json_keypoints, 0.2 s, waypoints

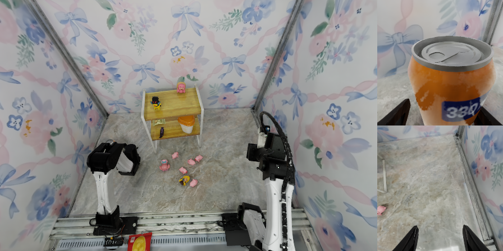R 249 -365 260, 69 -13 -71, -18 -98 0, 55. L 402 413 35, 48 87 -13, 87 -49 -2, 81. Camera -100 -71 892, 62 1 -78, -3 -100 -3
{"right": {"points": [166.0, -350.1, 345.1, 255.7, -328.4, 259.7, 242.5, -401.8, 259.8]}, "left": {"points": [344.8, 308.9, 51.1, 446.3, 388.6, 34.2, 358.5, 437.5, 36.2]}}

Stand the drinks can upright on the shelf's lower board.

{"right": {"points": [166.0, -350.0, 344.9, 255.6, -328.5, 259.5, 242.4, -401.8, 259.6]}, "left": {"points": [352.6, 312.5, 54.8, 456.1, 389.9, 39.3, 368.8, 440.7, 39.2]}}
